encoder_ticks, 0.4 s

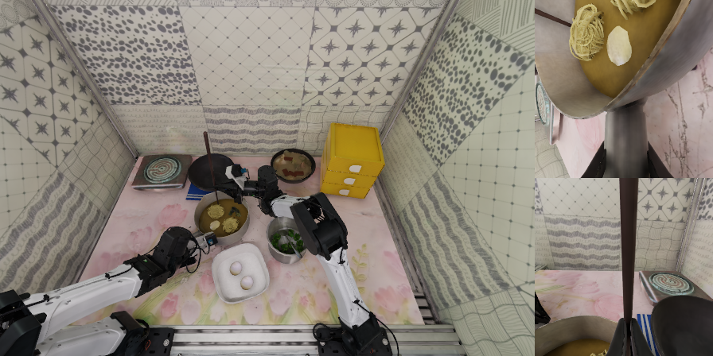R joints 29 138 90 51 -58 -1, 439 111 157, 4 100 4, 100 -4 5, 6. L joints -33 70 24 -2 -23 49, 281 203 57, 72 -1 -70, -66 -33 -67, 30. Camera -46 -58 800, 63 -1 -78, 0 -100 1
2383,3619,3075,2632,1390,2031,6,1677,2845,2316,2031,1782,2600,30

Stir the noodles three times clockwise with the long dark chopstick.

2318,3513,2929,2641,1393,2036,0,1675,2850,2321,2020,1781,2593,0
